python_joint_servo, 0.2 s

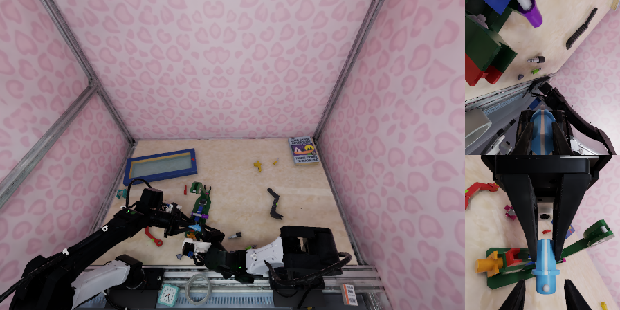R joints 87 91 27 41 45 -31, 142 55 123, 75 61 -27, 58 -40 70, 40. L joints -21 62 29 -26 55 -72, 160 94 132, -3 -88 -48, 58 -41 70, 20. Camera -114 -80 884, 64 1 -77, 0 -100 -2
right.servo_j([1.510, 1.584, 0.480, 0.717, 0.793, -0.545])
right.gripper.move(0.040)
left.servo_j([-0.361, 1.080, 0.511, -0.447, 0.969, -1.262])
left.gripper.move(0.020)

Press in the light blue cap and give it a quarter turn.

right.servo_j([1.510, 1.589, 0.485, 0.728, 0.793, -0.550])
right.gripper.move(0.041)
left.gripper.move(0.000)
